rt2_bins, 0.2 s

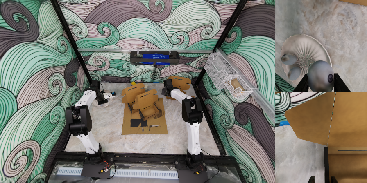R 574 -214 59, 64 -14 -76, -21 -98 0, 28. L 419 334 115, 41 -11 -91, -87 -34 -35, 40. Camera -139 30 882, 65 4 -76, 5 -100 -1

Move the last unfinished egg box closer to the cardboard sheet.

0 128 128 128 128 128 128 218 113 112 129 132 127 113 158
